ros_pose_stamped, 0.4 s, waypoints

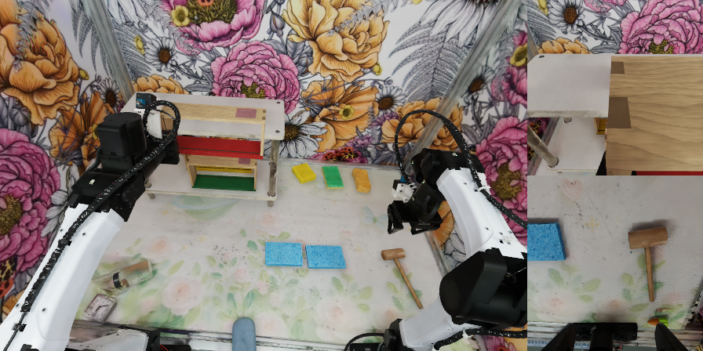R 259 -353 198, -1 0 -100, -3 -100 0, 62. L 390 261 407, 97 -6 -25, -6 -100 -1, 7. Camera -113 50 790, 69 -3 -72, -1 -100 4
right_pose: {position: {x: 0.2593, y: -0.3532, z: 0.1983}, orientation: {x: 1.000, y: -0.014, z: -0.004, w: 0.001}}
right_gripper: {position: 0.0620}
left_pose: {position: {x: 0.3897, y: 0.2610, z: 0.4070}, orientation: {x: 0.791, y: -0.028, z: 0.611, w: 0.017}}
left_gripper: {position: 0.0070}

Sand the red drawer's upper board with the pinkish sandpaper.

right_gripper: {position: 0.0622}
left_pose: {position: {x: 0.3910, y: 0.2607, z: 0.4298}, orientation: {x: 0.762, y: -0.018, z: 0.647, w: 0.029}}
left_gripper: {position: 0.0000}
